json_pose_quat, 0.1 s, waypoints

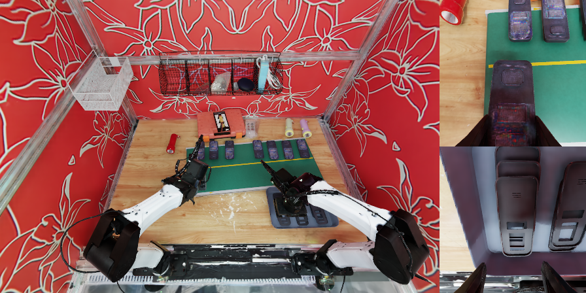R 169 -184 68, -2 -1 -100, 2 -100 1, 62. L 319 187 89, 62 4 -78, 4 -100 -2, 47. Camera -99 63 864, 61 2 -79, 0 -100 -2
{"right": {"position": [0.169, -0.184, 0.068], "rotation": [0.004, 1.000, 0.012, -0.008], "gripper": 0.062}, "left": {"position": [0.319, 0.187, 0.089], "rotation": [0.017, -0.944, -0.015, -0.331], "gripper": 0.047}}

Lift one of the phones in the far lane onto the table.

{"right": {"position": [0.169, -0.183, 0.068], "rotation": [0.004, 1.000, 0.010, -0.002]}, "left": {"position": [0.292, 0.225, 0.092], "rotation": [0.007, -0.939, -0.018, -0.344], "gripper": 0.002}}
